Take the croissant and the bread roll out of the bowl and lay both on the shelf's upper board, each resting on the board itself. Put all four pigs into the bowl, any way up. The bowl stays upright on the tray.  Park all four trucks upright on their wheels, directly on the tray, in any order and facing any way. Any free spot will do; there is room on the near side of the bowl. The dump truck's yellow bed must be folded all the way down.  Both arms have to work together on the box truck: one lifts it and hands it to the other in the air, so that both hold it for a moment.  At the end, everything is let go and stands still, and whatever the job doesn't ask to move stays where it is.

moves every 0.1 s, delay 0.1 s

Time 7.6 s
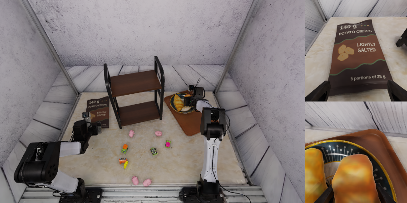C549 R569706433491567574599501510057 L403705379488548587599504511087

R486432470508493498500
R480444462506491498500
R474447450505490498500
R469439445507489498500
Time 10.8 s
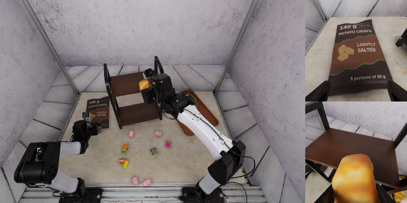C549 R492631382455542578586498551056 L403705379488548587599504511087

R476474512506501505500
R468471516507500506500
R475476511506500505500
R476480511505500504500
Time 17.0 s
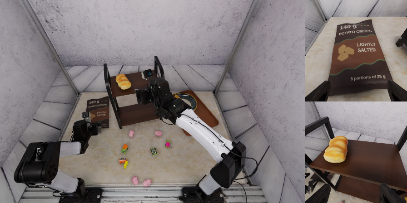C549 R490627379453532582588507547076 L403705379488548587599504511087

R536540501492503498500
R528536501493502498500
R525535502494502498500
R525536504494501498500
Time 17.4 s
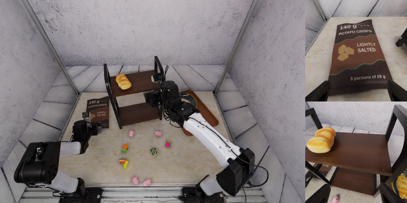C549 R501634379456536582590509544076 L403705379488548587599504511087

R532543506492502497500
R526536506493502497500
R524536506494501497500
R524538505494500497500
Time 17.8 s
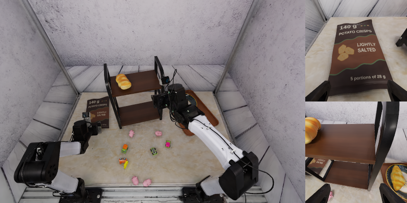C549 R510641381460540582591511540076 L403705379488548587599504511087

R531544507493501496500
R525537506494501496500
R523536506494500496500
R524537507494499496500
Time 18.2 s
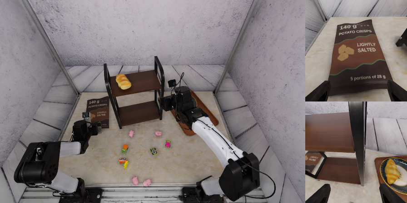C549 R519649383463544582593512536076 L403705379488548587599504511087

R530544510493500495500
R524540508493500495500
R521542510493499495500
R520547514492499495500
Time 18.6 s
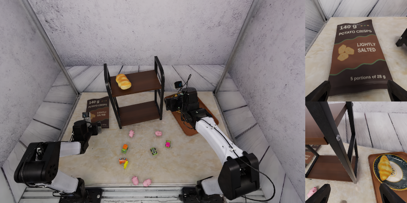C549 R528654386466546582594511533076 L403705379488548587599504511087

R526555518491500494500
R521551514491500495500
R520549513491500495500
R520547515492500495500
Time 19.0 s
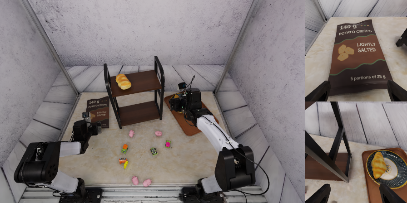C549 R536663392469550581595510530076 L403705379488548587599504511087

R524551519492500495500
R520546515492500495500
R519544516492500495500
R519541518493499495500
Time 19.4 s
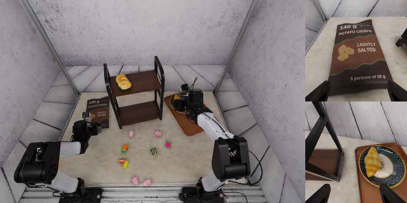C549 R542672397473555579596509527076 L403705379488548587599504511087

R523544522494500495500
R520538518495500496500
R518537518495500495500
R516534521496500495500
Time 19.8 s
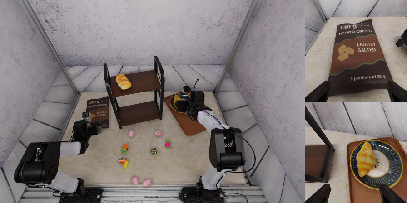C549 R549682403477559577597507524076 L403705379488548587599504511087

R518535523496500495500
R519538519495500496500
R514531511495500497500
R509527510496499497500
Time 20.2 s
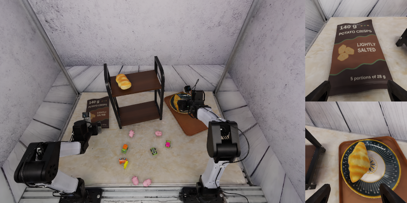C549 R553688409480561577597504523076 L403705379488548587599504511087

R505524510496499497500
R504526511496499497500
R505529508495500497500
R505529505495500497500
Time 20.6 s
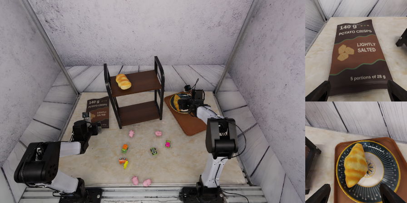C549 R554690413480561577597503523076 L403705379488548587599504511087

R506527505495500497500
R506526506495500497500
R506525506495501497500
R506526504495501497500
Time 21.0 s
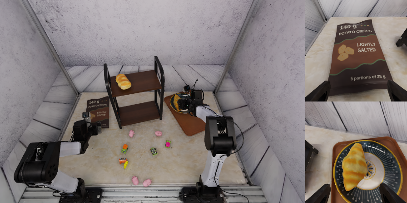C549 R554692415481561576597502523076 L403705379488548587599504511087

R506525501495501498500
R505524500495500498500
R505522499495500498500
R505521499495500498500
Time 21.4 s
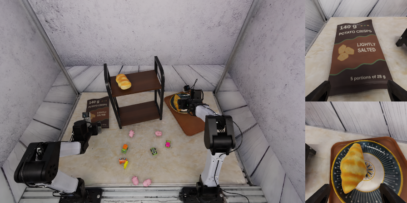C549 R555693417481562577597502522076 L403705379488548587599504511087

R504521498495500498500
R504522498495500498500
R504520497495500498500
R504514497497500499500
R503506497
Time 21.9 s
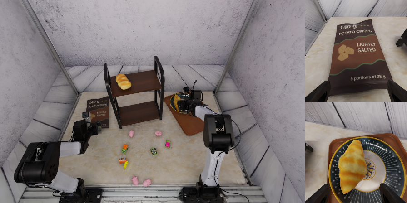C549 R555698417482564575597501523076 L403705379488548587599504511087

R501503497
R499503497
R499503497
R499503497
R499503497
R499503497
R499502498
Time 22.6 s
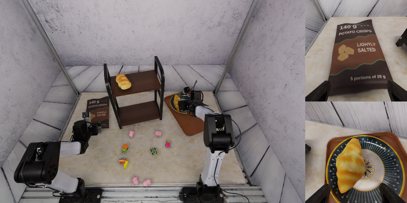C549 R556698416482564574597501522076 L403705379488548587599504511087

hold
hold
hold
R495505507499503504512
R492509515498506507512
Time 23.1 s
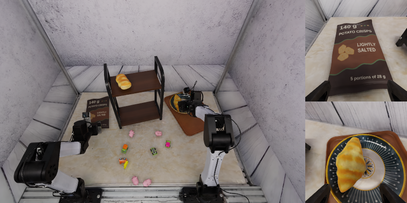C549 R556699416482565574597501522078 L403705379488548587599504511087

R488516524498509512507
R486516531498512514500
R488508526500510512500
R489502525502510511500
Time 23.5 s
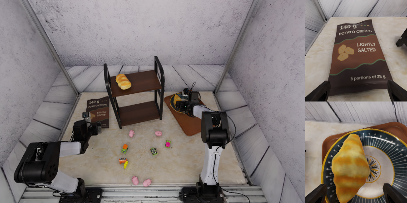C549 R554707420482568572598510515087 L403705379488548587599504511087

R492499524503510511500
R494497523504508509500
R493501520504506506500
R493501517503504504500
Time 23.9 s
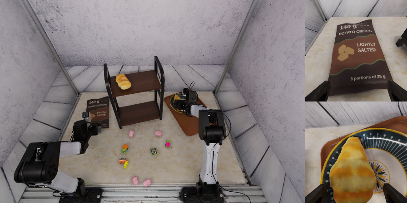C549 R552710425482567572598519507087 L403705379488548587599504511087

R493500518504502502500
R494499517504502502500
R495499516504501501500
R495499516504501501500
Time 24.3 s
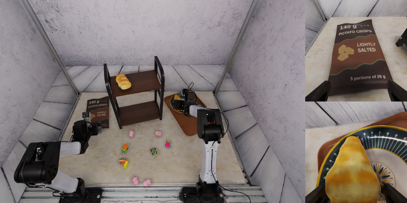C549 R551713427481567572598521506087 L403705379488548587599504511087

R495499516504501501500
R494498515504501501500
R495496513504501501500
R495494512504501501500
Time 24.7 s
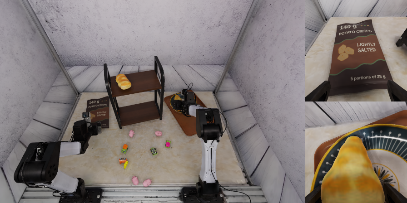C549 R551715428481567572598521506087 L403705379488548587599504511087

R496492511504501501500
R496492511504501501500
R496492511504501501500
R496492511504501501500
R496493509503501500500
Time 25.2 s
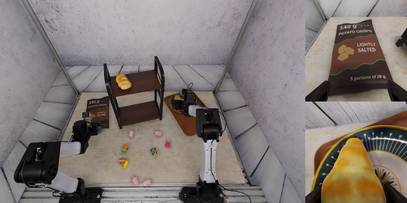C549 R551715429481566573598521506087 L403705379488548587599504511087

R497496505
R499499502
hold
R501502499
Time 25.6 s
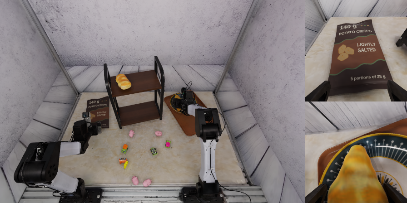C549 R550713431482564575598521506087 L403705379488548587599504511087

hold
hold
hold
R501501500500500500474
R501501500500500500474
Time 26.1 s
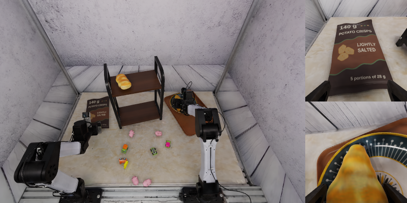C549 R550713431482564575598521505081 L403705379488548587599504511087

R500502500500500500485
R500502500500500500492
R500502500500500500492
R500502500500500500492
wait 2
R500486500500500500506
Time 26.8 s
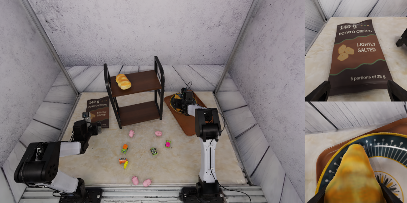C549 R550713431482564575598521505070 L403705379488548587599504511087

R500471499
R498455490503502500500
R496440480506504499500
R493427466511506498500
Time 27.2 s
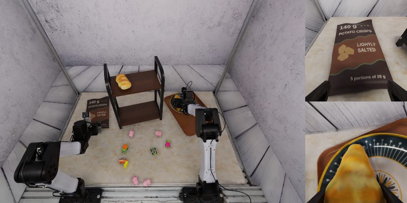C549 R550711430483565574598521504070 L403705379488548587599504511087

R489424456513507498500
R489429451514508498500
R491435451514508498500
R493440449513508497500
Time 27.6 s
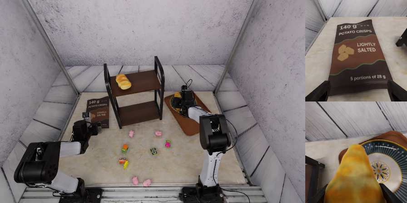C549 R545692416488557581598518502070 L403705379488548587599504511087

R493442448513508497500
R492443446512507497500
R492446445512507497500
R491450443510506496500
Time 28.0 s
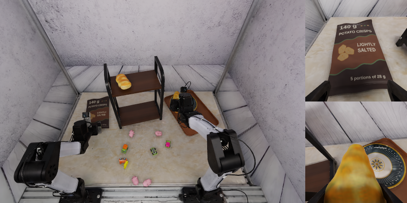C549 R540675400493547588599515500070 L403705379488548587599504511087

R491458441507505496500
R487463442504504495500
R485466444502504495500
R480466451501503494500
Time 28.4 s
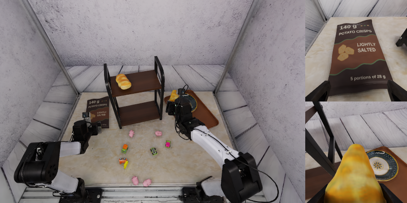C549 R530657381493536593599512502070 L403705379488548587599504511087

R477464458500502494500
R473454471501501494500
R471448478502500495500
R469449491501499495500
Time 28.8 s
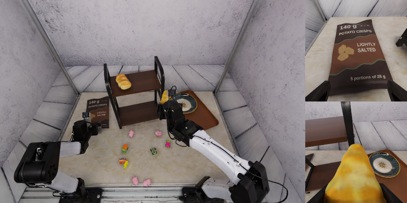C549 R518645371490534594599508507070 L403705379488548587599504511087

R466458501498498494500
R470471512497497493500
R475480516496496493500
R479484517497495493500
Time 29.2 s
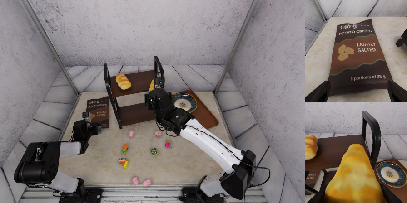C549 R504630374487532594599506512070 L403705379488548587599504511087

R487489509497495494500
R487491514498493495500
R487492520497492495500
R483489530498491496500
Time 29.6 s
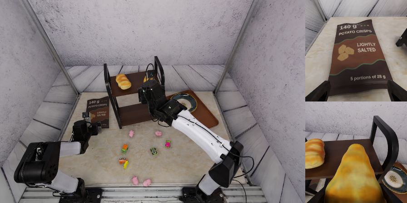C549 R497627380483535592599503516070 L403705379488548587599504511087

R488493522498492496500
R489498521497491496500
R488498524497490496500
R485495533498489497500
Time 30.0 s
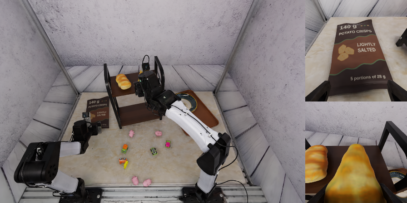C549 R491625390478537590597502523070 L403705379488548587599504511087

R490499523498491497500
R491505519497490496500
R492506515497490496500
R493501518498491497500
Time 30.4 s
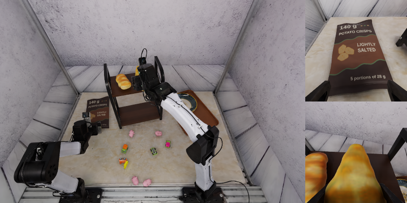C549 R486626400471538588595502530070 L403705379488548587599504511087

R496502514498493497500
R498506509498494497500
R499507504498494498500
R500507504498495498500
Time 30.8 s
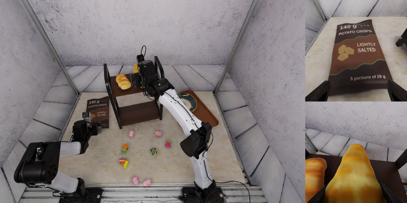C549 R484628406467540586593502535070 L403705379488548587599504511087

R501506505499495498500
R501506505499496498500
R502504503500497499500
R503503501
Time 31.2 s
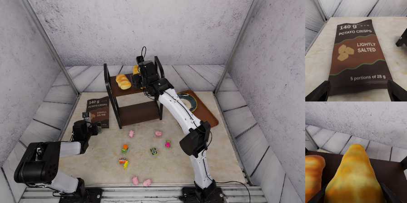C549 R483631408464542584592502538070 L403705379488548587599504511087

R503506501
R504506500
R505505497
R506504497498498497500
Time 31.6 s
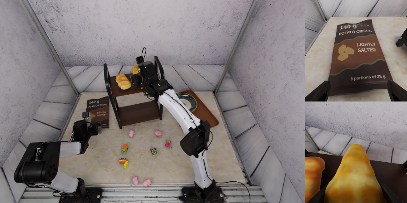C549 R482631409463539584592503539070 L403705379488548587599504511087

R506504496498498497500
R507504496498499497500
R507504496498499497500
R507504496498499497500
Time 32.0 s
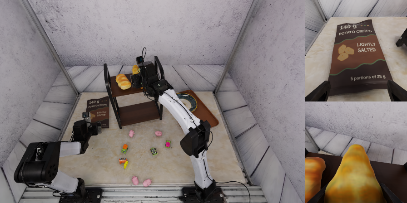C549 R482631409462539584592503540070 L403705379488548587599504511087

R506504496498500497500
R505504497498500497500
R504504497498500498500
R503504498
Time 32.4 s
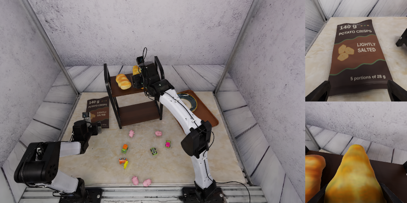C549 R483632408462540583591502541070 L403705379488548587599504511087

R502503499
R500503500
R500503500
R500502500
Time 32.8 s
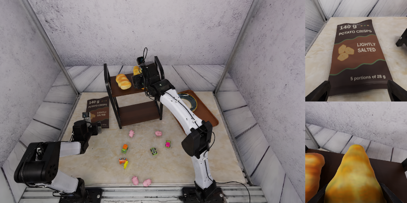C549 R484632408462541583591501541070 L403705379488548587599504511087

R499502500
R499502500
R499502500
hold
R499502500
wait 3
R500501500499500500518
R500500499500500500518
R504489489501500501512
R508474481503500503500
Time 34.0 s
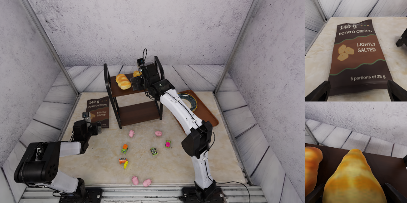C549 R484635407464546581591500541086 L403705379488548587599504511087

R510460469505502502500
R510447459507504502500
R508448463508505502500
R499464460506507501500
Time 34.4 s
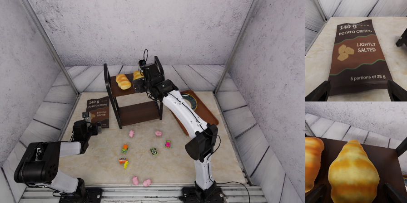C549 R488632399467549581592498540086 L403705379488548587599504511087

R496481461503509500500
R494491464502510499500
R493499468502511500500
R495503472502513501500
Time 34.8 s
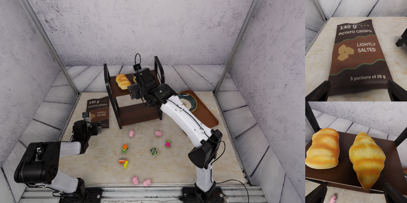C549 R485631385473552581593492536086 L403705379488548587599504511087

R496507474502515502500
R497497483504512505500
R497500486504512506500
R497504488503513507500
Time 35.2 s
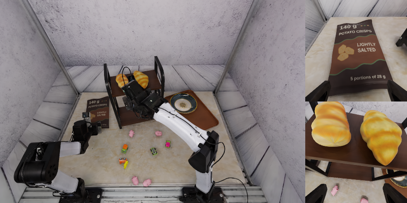C549 R481640377483557580595487529086 L403705379488548587599504511087

R495511486502514506500
R494504489503511507500
R491510490502511507500
R491518493500511506500
